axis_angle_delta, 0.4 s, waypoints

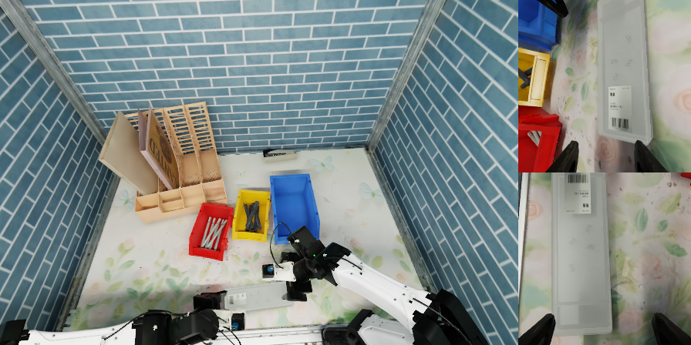R 159 -106 66, 1 50 -87, 100 2 2, 84. L 107 70 77, 51 -49 -70, -82 -3 -57, 46. Camera -61 -36 888, 62 -2 -79, -6 -100 -2

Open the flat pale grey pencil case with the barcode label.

right position: -0.4 0.0 -0.1; rotation: 0.53 0.79 0.29 0.6; gripper: 8.4
left position: 0.0 0.0 0.0; rotation: -0.71 -0.25 0.66 0.8; gripper: 4.6
